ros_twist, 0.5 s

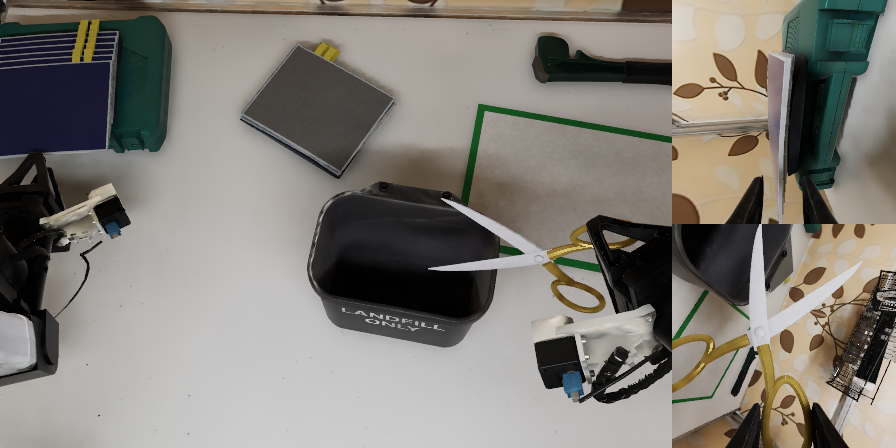R 253 -221 302, 77 38 -51, 38 36 85, 35. L 429 380 92, 98 8 -17, -17 -3 -99, 28. Camera 14 -22 908, 39 4 -92, 2 -100 -4

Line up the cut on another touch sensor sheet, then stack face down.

right_twist: {linear: {x: 0.000, y: 0.000, z: 0.000}, angular: {x: 0.00, y: 0.00, z: 0.00}}
right_gripper: {position: 0.000}
left_twist: {linear: {x: 0.029, y: 0.006, z: 0.004}, angular: {x: -0.02, y: -0.01, z: 0.00}}
left_gripper: {position: 0.029}
